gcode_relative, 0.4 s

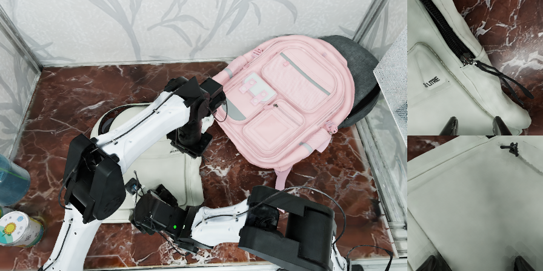R 212 145 29, 51 59 -63, 75 -67 -2, 72. L 331 13 86, -4 6 -100, -56 -83 -3, 32. Camera -7 -26 789, 48 0 -87, -4 -100 -2

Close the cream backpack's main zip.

T1 G91 G1 X0.0 Y0.0 Z0.0 A0.0 B0.0 C0.0 S72.3
T2 G91 G1 X0.4 Y-11.5 Z1.2 A0.4 B0.1 C-1.8 S36.2
